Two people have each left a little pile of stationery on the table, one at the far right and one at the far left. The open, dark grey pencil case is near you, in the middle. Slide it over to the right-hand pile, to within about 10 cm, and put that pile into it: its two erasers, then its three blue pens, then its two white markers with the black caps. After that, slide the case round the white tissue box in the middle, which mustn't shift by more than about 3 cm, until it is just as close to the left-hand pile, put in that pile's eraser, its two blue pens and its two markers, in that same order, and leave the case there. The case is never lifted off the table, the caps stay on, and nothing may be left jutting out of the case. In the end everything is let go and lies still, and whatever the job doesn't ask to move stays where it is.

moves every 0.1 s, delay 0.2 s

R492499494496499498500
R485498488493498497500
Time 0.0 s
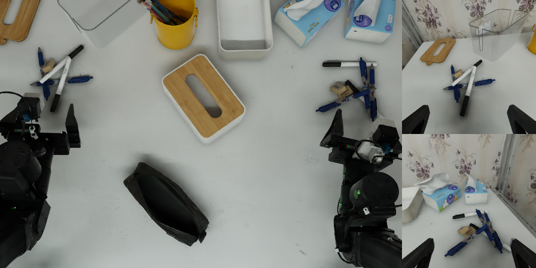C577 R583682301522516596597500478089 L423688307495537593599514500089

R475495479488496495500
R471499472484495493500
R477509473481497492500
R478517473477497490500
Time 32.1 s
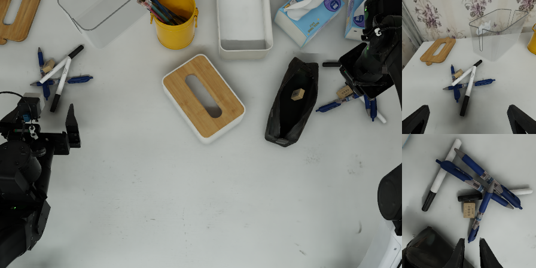C577 R586695321510599504556497417017 L423688307495537593599514500089

R500499506501503502500
R500499506
R500499503
hold
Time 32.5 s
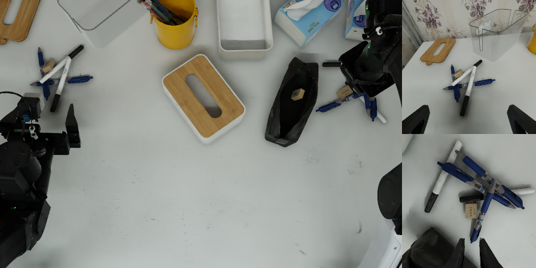C577 R586695323509599505554499416017 L423688307495537593599514500089

R499500497
R500500498
hold
hold
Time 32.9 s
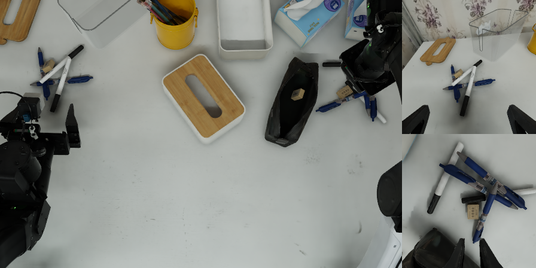C577 R586695323508600504553499415017 L423688307495537593599514500089

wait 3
R501509500
R503518500
R505528503503501499500
R506534505505501499500
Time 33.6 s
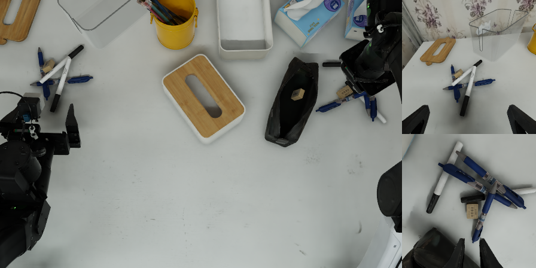C577 R586696323508600504553499415017 L423688307495537593599514500089

R505530508506500499500
R505521511507500499500
R503513511506500499500
R502513506503499500500
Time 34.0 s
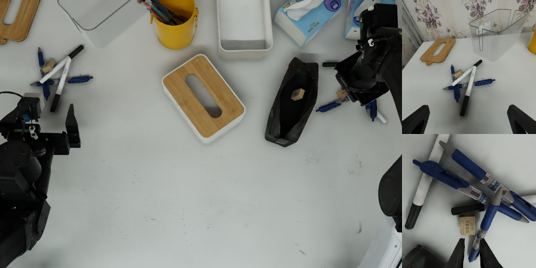C577 R587706322509600504552499415017 L423688307495537593599514500089

R501510502
R501510499
R500509497
R500508497
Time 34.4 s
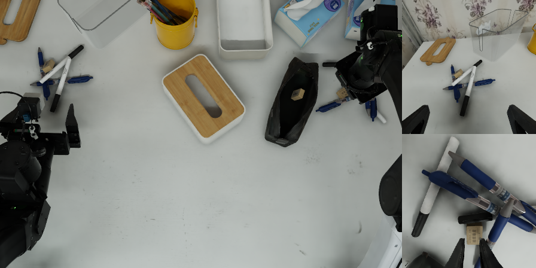C577 R588707324509599508552502415017 L423688307495537593599514500089

R500508497499499500518
R500506498499499500518
R500504499499499500510
hold
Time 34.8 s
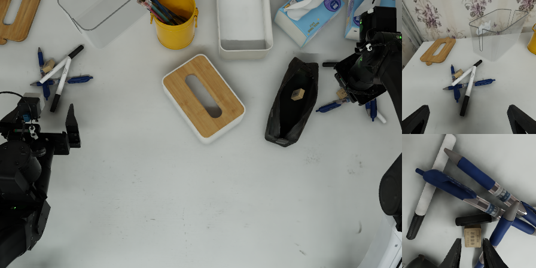C577 R588709323509599507552501415033 L423688307495537593599514500089

hold
hold
R500503499
R500506498499501500500
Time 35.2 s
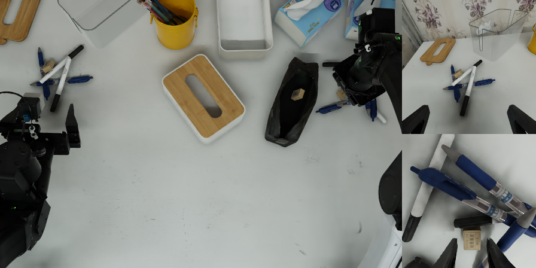C577 R588710323509599506553501415034 L423688307495537593599514500089

R500510497497501500500
R500512497497500500500
R500512497497501500500
R500508499
R500508498
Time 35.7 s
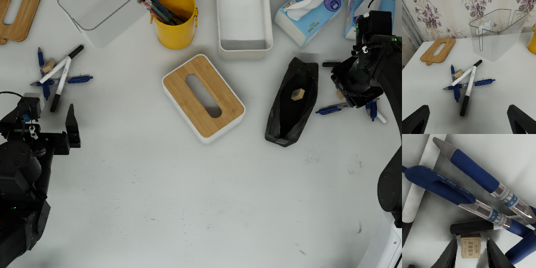C577 R588713323508600505553499415034 L423688307495537593599514500089

R500508498
R500507497
R499508497
R500508497
R500508497
R500508497497500500481
R500508497497501500481
R500507497497501500489
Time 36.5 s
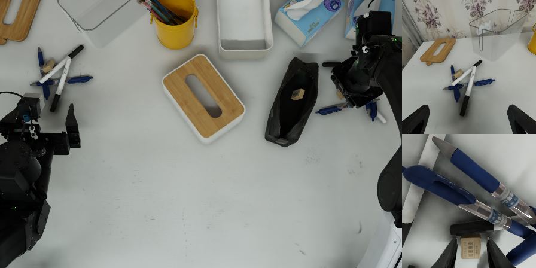C577 R588713323508600505553500415026 L423688307495537593599514500089

R499507497498500500495
R499507497498500500495
R500507497498501500495
R500497497498501500505
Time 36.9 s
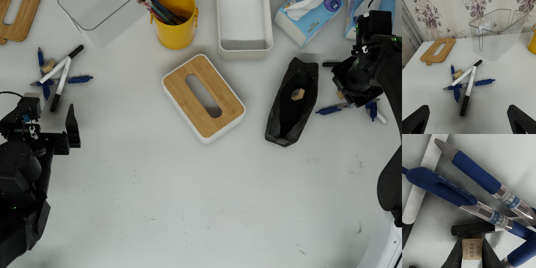C577 R588713323508600505553500415020 L423688307495537593599514500089

R500487497
R496467497500496499500
R492448496501492499500
R486437496503486498500
R481430497506481498500
R478431496507480498500
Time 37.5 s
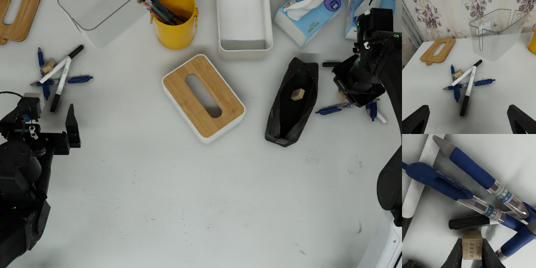C577 R587709322508600501556496417020 L423688307495537593599514500089

R479436496507480497500
R485447497507484498500
R490457497506488498500
R494464498506492498500
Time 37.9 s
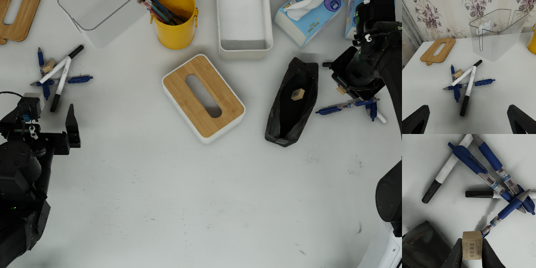C577 R581697322508600505570498429020 L423688307495537593599514500089

R495467500506495498500
R495468502506497498500
R496468502507497499500
R497468503507498499500
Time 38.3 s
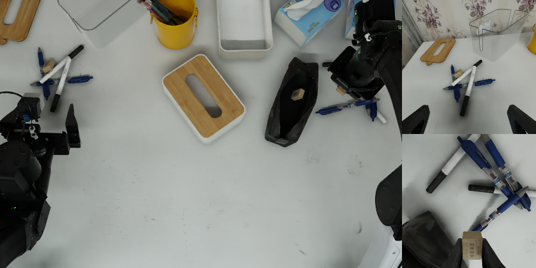C577 R581696320508600504573497432020 L423688307495537593599514500089

R497470503507498499500
R497472503507499499500
R498479503505499499500
R500490501
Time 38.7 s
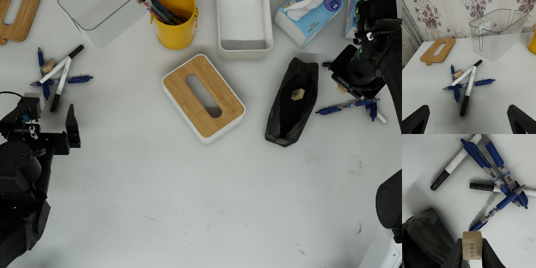C577 R580690321508599508574499433020 L423688307495537593599514500089

hold
R502506499
R501506499
R501506500
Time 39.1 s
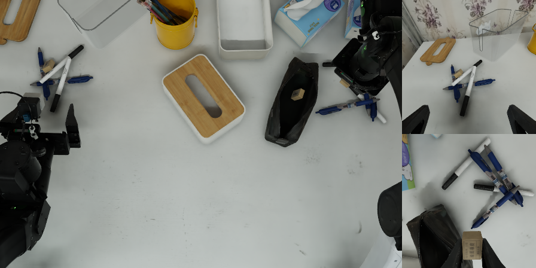C577 R580686322509599511575501434020 L423688307495537593599514500089

R501506500
R501506500
R501505500
R501505500
R501505500
R501505500
R500505500
R500503500
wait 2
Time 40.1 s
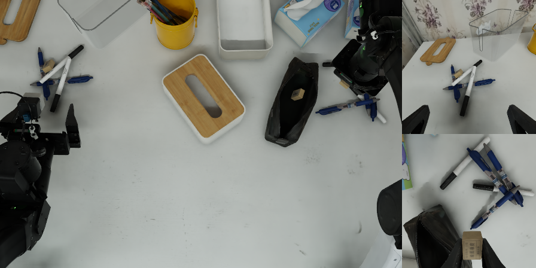C577 R580688322509599510575500434020 L423688307495537593599514500089

hold
R490500497499496500500
R481499493498492500500
R468498488496487500500
R458497483494482501500
R460497482493483501500
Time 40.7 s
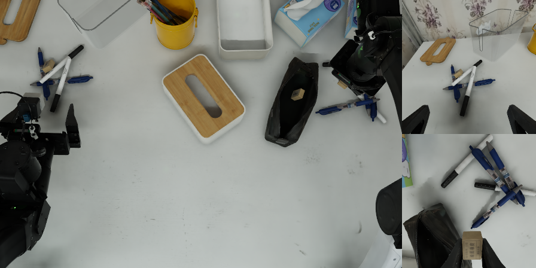C577 R576688321509599510578499438020 L423688307495537593599514500089

R461496481493483502500
R460495481493482503500
R465495485494485504500
R468506488495487504500
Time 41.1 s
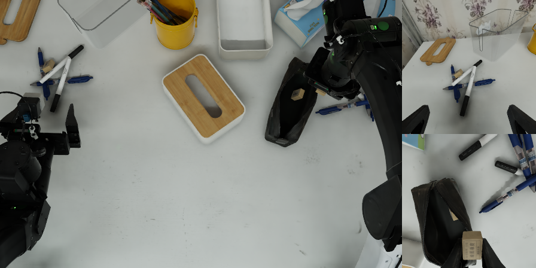C577 R564688317508600504588495453020 L423688307495537593599514500089

R473518489495489504500
R483531491495492503500
R489538493496495503500
R492531498498498503500
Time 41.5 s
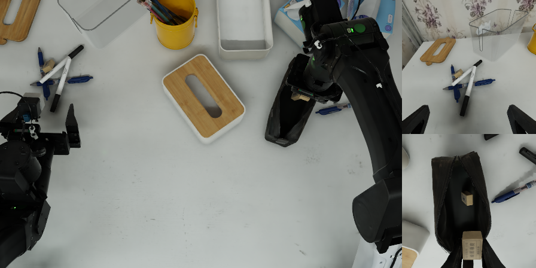C577 R556691314507600501593494464020 L423688307495537593599514500089

R493525502500499503500
R493520504501499503500
R494519502501499503500
R495519500
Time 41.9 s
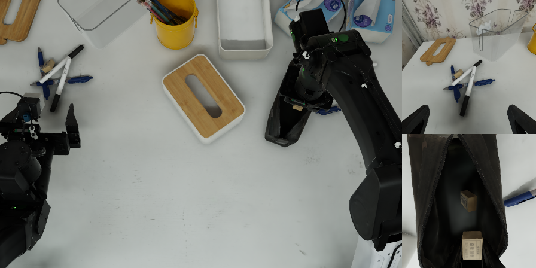C577 R556699314507600499594493466020 L423688307495537593599514500089

R495516499
R495511500
R495510500
R495511499
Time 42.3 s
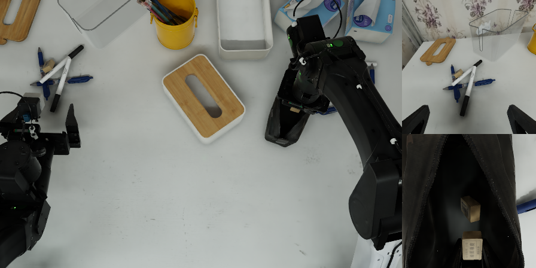C577 R556704314506600499594494466020 L423688307495537593599514500089

R496513497498500502500
R496514497498500502500
R496511497498500502500
R496508496498500502500
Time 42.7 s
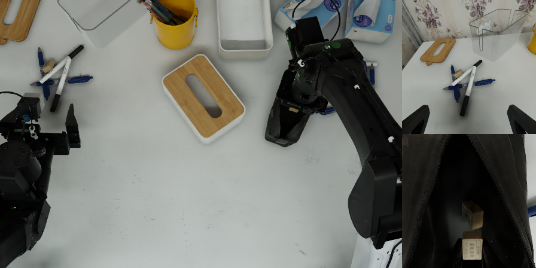C577 R556706314506600500594494466020 L423688307495537593599514500089

R496505496
R496504496
R496504496
R496504496498500502514
R497504496498500502509
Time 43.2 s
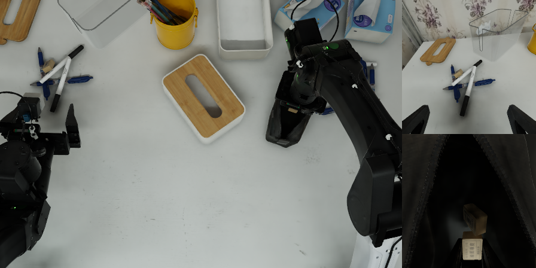C577 R556707314506600500594494466020 L423688307495537593599514500089

R497503497
R498502497
hold
hold
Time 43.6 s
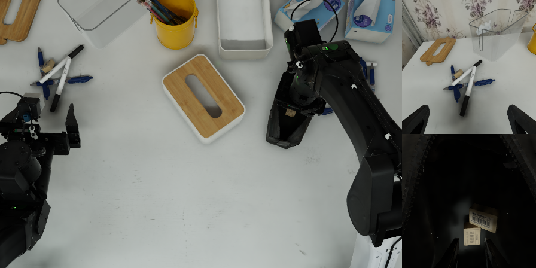C577 R555708314505600498594495466029 L423688307495537593599514500089

hold
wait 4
R499488500
R499477500
R498456500
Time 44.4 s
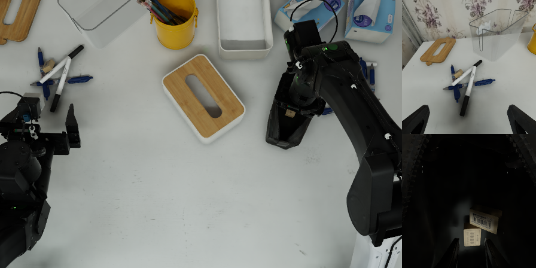C577 R555708313504600498594495466029 L423688307495537593599514500089

R497437503
R506438501502507499500
R516448496501515498500
R526468490500521496500
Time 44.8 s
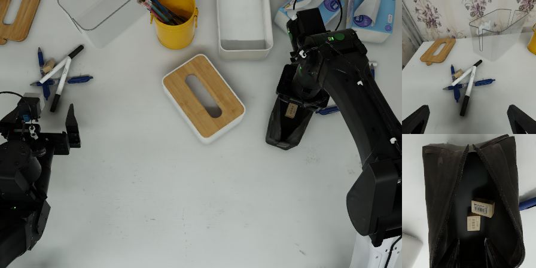C577 R554695316504600500594497466029 L423688307495537593599514500089

R532477493501525495500
R536479499505528495500
R537479501507529494500
R535481500508528494500
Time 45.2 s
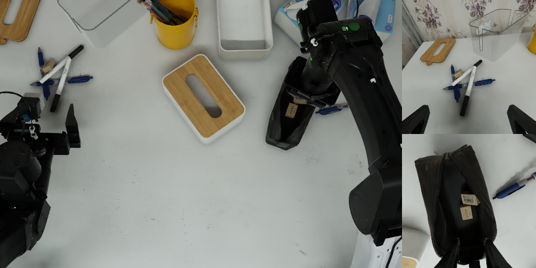C577 R560692314506600495585493448029 L423688307495537593599514500089

R534482502509528494500
R533485504510528494500
R533486506511529494500
R533488506511529493500
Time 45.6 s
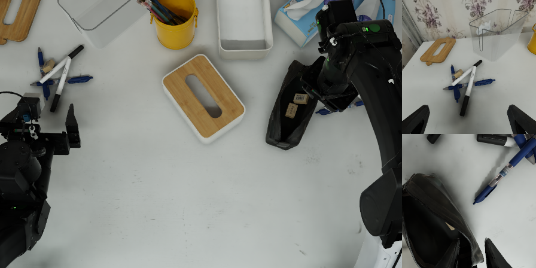C577 R568692312509599495569490428029 L423688307495537593599514500089

R532489507512528493500
R524487507511521494500
R522487507511519495500
R521487508511518495500
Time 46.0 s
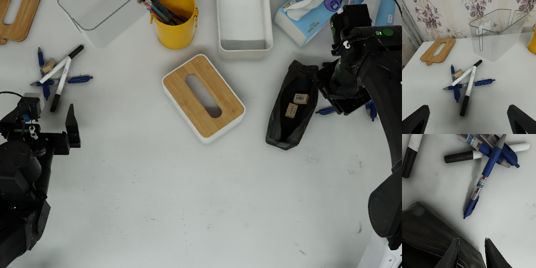C577 R575695311513599495548489413029 L423688307495537593599514500089

R522487507511518495500
R520485506509514495500
R518485506509512495500
R516485506509511495500
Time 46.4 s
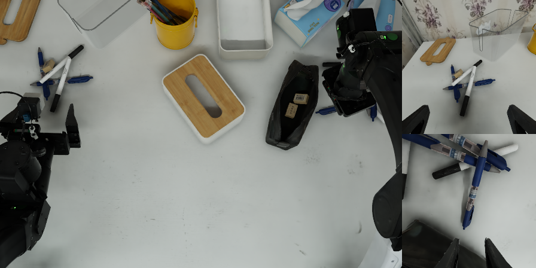C577 R578697311514599496535492407029 L423688307495537593599514500089

R517486505509511495500
R517486505508511496500
R518484505509510496500
R517484505508510496500
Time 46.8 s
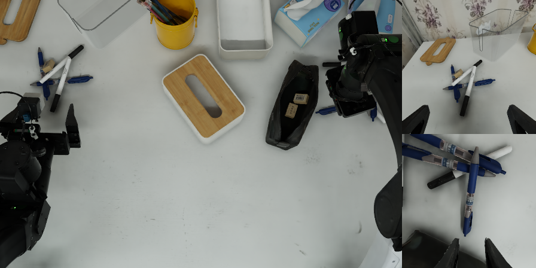C577 R580699311516599497527493404029 L423688307495537593599514500089

R515483504507507496500
R512482505507505496500
R511482504507504496500
R511482504506503496500
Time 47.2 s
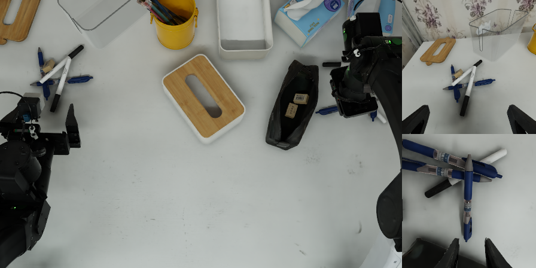C577 R581700311516599498522495403029 L423688307495537593599514500089

R511481503506503496500
R511480504506503496500
R509482504505502497500
R507488503504502498500
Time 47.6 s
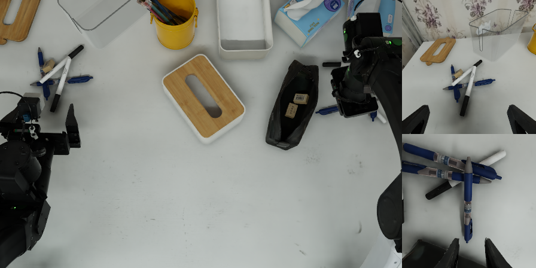C577 R582698312517598500520496402029 L423688307495537593599514500089

R503495502
hold
hold
hold
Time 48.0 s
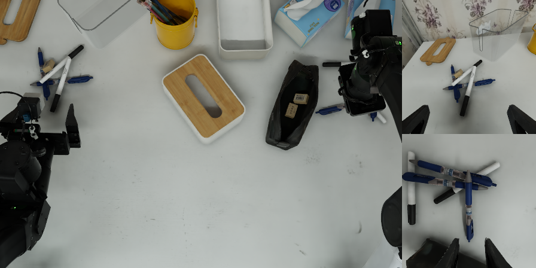C577 R584695312520598503518499402029 L423688307495537593599514500089

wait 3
R502511503
R505522504
R508534505501500500500
R511544503501500499500
R509544501499499500500
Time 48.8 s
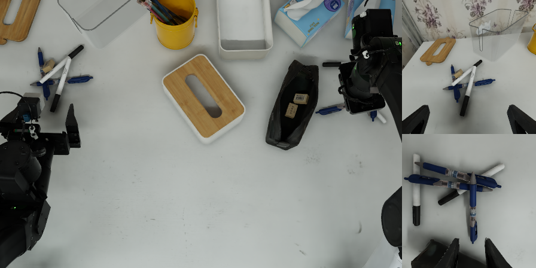C577 R585697314520598506517502402029 L423688307495537593599514500089

R506541501497499500500
R502536500495498500500
R500535495493498500500
R500530492493498500500
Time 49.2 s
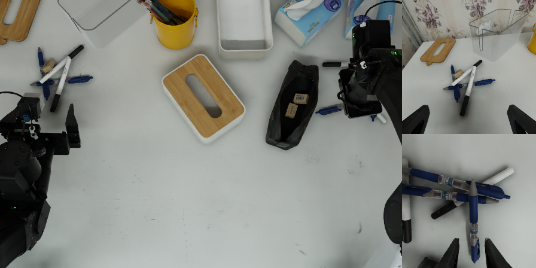C577 R587705315520598508516504401029 L423688307495537593599514500089

R500524491493498500500
R500520491494498500500
R500520491494498500500
R500520491494498500500
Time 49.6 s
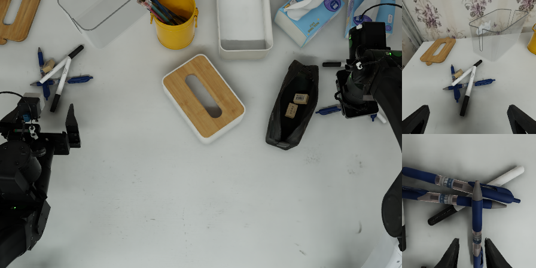C577 R587707315520598507516504401029 L423688307495537593599514500089

R500520491493498500500
R500517491494498500478
R500511494496499500478
R500503496498499500490
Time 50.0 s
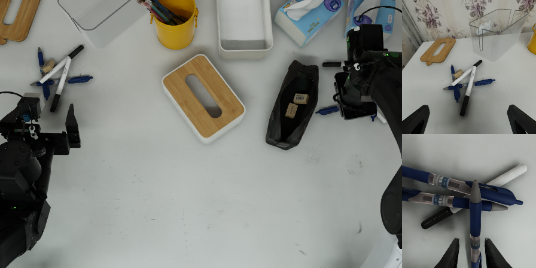C577 R587711314520598503517500402018 L423688307495537593599514500089

R500501498
R500501498
R500501498
R500491498
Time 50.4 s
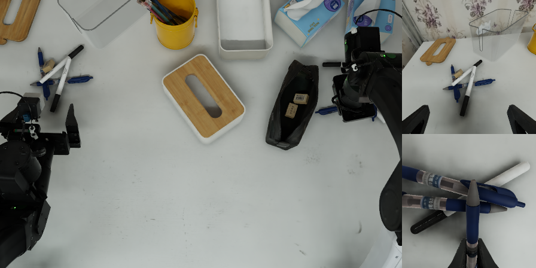C577 R587712313520598502518499402010 L423688307495537593599514500089

R500481498
R496462498500496500500
R492443502502492500500
R485434505505486501500
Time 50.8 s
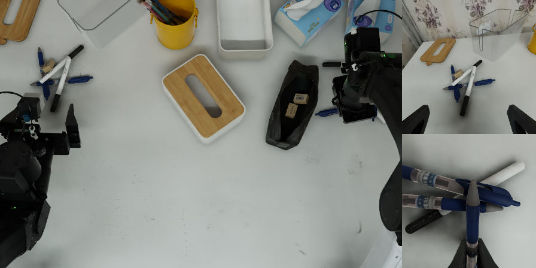C577 R587711311520598499519495402010 L423688307495537593599514500089

R481429505506482501500
R477436502505481501500
R477446501504481501500
R483459499503485501500
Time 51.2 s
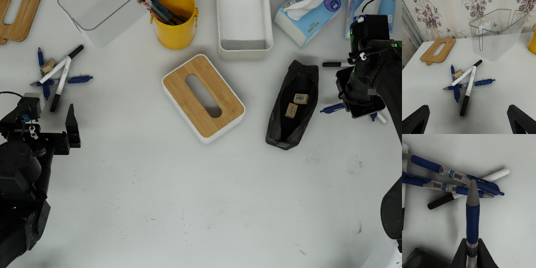C577 R584697313520598503533496406010 L423688307495537593599514500089

R487466499503489501500
R490471501505493502500
R491472504506496502500
R492474505507498502500
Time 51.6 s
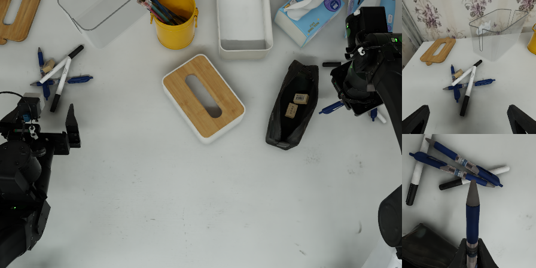C577 R582692312520598502544493411010 L423688307495537593599514500089

R492474506507499502500
R492475507508499502500
R492475507508499502500
R493478506507499502500
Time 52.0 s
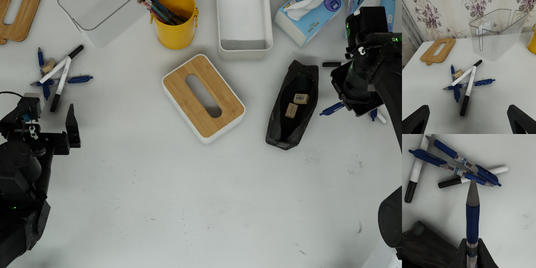C577 R581691312520598502545492411010 L423688307495537593599514500089

R495485505505500502500
R498495502
R499502500
R500504499
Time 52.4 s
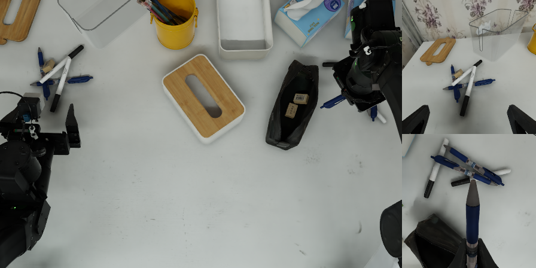C577 R580685314519598509546500411010 L423688307495537593599514500089

R500504499
R500504500
R501504500
R501504500
R501504500
R501504500
R501504500
R500504500
R501504500
R501503500
R501503500
R500503500
R500503499
R500502500
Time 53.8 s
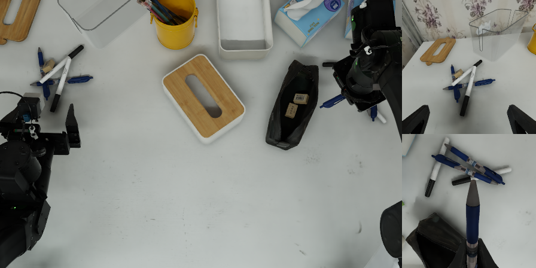C577 R580685314518598509546500411010 L423688307495537593599514500089

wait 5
R496500499499496501500
R492501499499492502500
R484501499498485503500
R476502498497479505500
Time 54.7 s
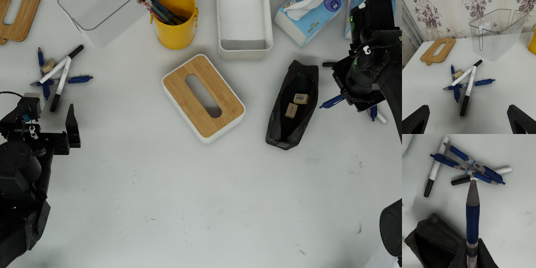C577 R579686314518598508547499412010 L423688307495537593599514500089

R470501498497475506500
R468501498497473507500
R468501498498472507500
R469501498499471507500
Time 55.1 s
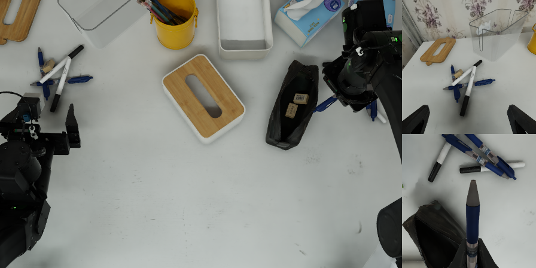C577 R573686314511599508563500422010 L423688307495537593599514500089

R469501498499471507500
R469501498500471507500
R468501499501471508500
R468504500501471508500
